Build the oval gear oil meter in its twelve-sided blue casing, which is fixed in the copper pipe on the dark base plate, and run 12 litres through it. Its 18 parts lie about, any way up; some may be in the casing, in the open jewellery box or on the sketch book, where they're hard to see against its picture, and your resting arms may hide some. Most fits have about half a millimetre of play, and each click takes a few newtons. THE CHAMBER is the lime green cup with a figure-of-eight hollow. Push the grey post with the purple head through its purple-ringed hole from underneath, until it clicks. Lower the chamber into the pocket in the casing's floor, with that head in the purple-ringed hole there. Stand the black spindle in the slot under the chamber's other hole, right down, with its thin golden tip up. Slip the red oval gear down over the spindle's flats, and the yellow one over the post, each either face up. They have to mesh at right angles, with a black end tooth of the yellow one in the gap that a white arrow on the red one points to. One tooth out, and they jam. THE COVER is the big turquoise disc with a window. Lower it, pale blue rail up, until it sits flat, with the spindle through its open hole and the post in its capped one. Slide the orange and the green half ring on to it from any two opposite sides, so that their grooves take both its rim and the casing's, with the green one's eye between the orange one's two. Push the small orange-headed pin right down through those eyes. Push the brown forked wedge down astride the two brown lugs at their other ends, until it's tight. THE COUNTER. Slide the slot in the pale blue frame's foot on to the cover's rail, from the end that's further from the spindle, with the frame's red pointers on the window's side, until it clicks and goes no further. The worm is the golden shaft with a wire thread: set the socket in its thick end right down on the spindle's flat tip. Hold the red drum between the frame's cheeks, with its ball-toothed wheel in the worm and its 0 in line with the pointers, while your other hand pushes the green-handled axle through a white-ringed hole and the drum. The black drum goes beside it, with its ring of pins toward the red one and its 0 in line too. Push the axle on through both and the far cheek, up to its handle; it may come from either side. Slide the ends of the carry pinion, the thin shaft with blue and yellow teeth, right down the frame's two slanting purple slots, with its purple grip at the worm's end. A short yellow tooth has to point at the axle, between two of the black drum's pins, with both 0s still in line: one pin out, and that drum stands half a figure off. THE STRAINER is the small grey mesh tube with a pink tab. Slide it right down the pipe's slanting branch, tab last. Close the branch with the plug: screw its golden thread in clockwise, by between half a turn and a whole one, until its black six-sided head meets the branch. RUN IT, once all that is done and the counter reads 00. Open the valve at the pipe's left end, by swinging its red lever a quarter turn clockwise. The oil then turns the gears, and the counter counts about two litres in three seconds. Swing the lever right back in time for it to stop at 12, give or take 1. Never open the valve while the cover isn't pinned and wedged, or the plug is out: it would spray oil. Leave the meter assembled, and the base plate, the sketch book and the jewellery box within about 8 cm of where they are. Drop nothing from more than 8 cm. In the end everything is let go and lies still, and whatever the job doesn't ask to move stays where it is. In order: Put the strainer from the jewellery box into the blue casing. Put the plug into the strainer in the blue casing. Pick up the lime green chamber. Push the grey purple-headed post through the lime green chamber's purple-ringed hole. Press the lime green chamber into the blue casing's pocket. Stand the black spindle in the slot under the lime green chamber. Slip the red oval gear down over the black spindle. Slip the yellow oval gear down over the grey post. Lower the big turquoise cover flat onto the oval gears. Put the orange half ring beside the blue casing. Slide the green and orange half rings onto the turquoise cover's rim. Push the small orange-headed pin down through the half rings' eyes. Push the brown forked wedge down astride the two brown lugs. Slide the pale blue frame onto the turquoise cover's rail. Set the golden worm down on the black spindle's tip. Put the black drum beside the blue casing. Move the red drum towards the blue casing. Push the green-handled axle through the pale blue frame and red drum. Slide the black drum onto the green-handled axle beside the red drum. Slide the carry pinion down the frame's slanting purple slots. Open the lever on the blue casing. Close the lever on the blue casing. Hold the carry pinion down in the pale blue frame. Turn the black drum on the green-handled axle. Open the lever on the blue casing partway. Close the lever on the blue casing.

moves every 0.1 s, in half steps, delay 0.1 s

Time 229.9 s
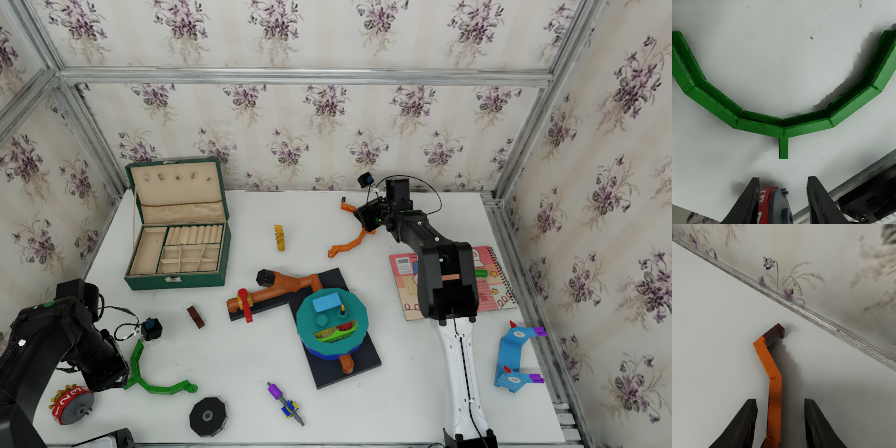C550 R520711441454558567582499558034 L391703321499600501564501423033

R480516513
R480514513
R480514510
R485510507
